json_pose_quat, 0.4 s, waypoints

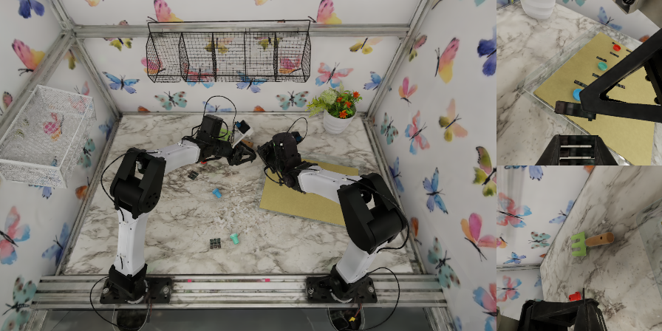R 431 -80 145, 78 39 -49, -27 -49 -83, 1. L 429 -39 117, 14 -87 -47, -92 -29 27, 31. Camera -142 -29 878, 57 0 -82, 0 -100 0
{"right": {"position": [0.431, -0.080, 0.145], "rotation": [0.382, -0.798, 0.329, -0.330], "gripper": 0.001}, "left": {"position": [0.429, -0.039, 0.117], "rotation": [0.392, 0.729, -0.449, 0.337], "gripper": 0.031}}

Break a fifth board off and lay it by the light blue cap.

{"right": {"position": [0.389, -0.120, 0.084], "rotation": [0.350, -0.767, 0.474, -0.253], "gripper": 0.000}, "left": {"position": [0.403, -0.007, 0.133], "rotation": [0.373, 0.740, -0.459, 0.319], "gripper": 0.020}}
